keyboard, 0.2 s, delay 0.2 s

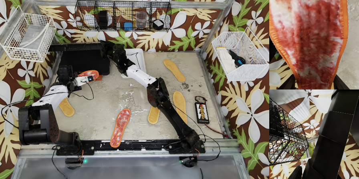R -194 650 721, -70 -2 71, -31 91 -28, 40. L -345 761 522, -13 73 67, 22 68 -70, 59. Camera 871, 2 85 52, 100 -2 0

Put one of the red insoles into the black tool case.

R> x4 L> a2 w29 i1 e1 j1 x3
